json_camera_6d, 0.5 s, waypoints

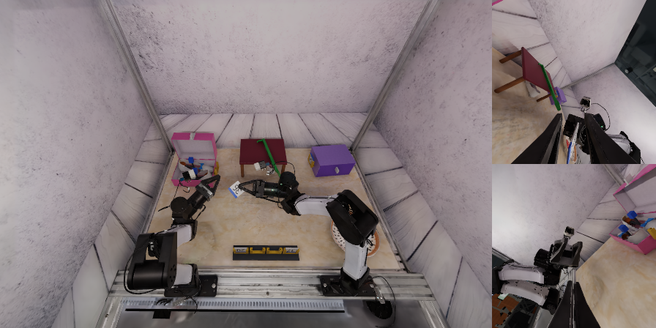R -16 91 811, -99 -10 3, 3 1 100, 2. L -119 62 809, 64 -70 33, 15 -31 -94, 29. Camera 902, -2 -65 -76
{"right": {"position": [-0.016, 0.091, 0.811], "rotation": [0.103, -0.995, 0.004, 0.028, 0.007, 1.000], "gripper": 0.002}, "left": {"position": [-0.119, 0.062, 0.809], "rotation": [-0.755, -0.648, 0.095, 0.146, -0.308, -0.940], "gripper": 0.029}}

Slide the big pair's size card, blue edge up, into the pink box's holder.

{"right": {"position": [-0.030, 0.017, 0.838], "rotation": [0.393, -0.866, 0.310, -0.124, 0.284, 0.951], "gripper": 0.000}, "left": {"position": [-0.119, 0.062, 0.809], "rotation": [-0.756, -0.648, 0.095, 0.145, -0.308, -0.940], "gripper": 0.030}}
